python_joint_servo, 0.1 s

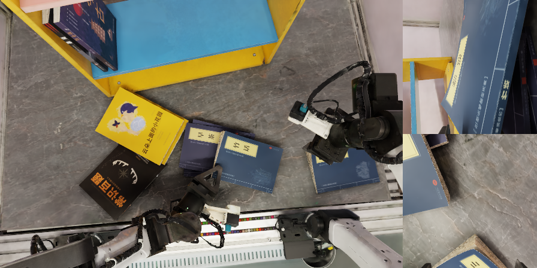R joints -5 73 57 -68 -11 -60, 225 -288 135, 13 19 -97, 82 -58 0, 66. L joints -78 100 22 56 -33 75, 161 -45 75, 68 -65 -34, -29 18 -94, 34. Camera 142 -7 756, 18 -1 -98, -9 -100 0
right.servo_j([-0.082, 1.268, 0.997, -1.187, -0.195, -1.039])
right.gripper.move(0.066)
left.servo_j([-1.368, 1.743, 0.385, 0.977, -0.575, 1.303])
left.gripper.move(0.034)

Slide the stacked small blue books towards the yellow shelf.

right.gripper.move(0.065)
left.servo_j([-1.356, 1.839, 0.389, 0.972, -0.541, 1.296])
left.gripper.move(0.039)
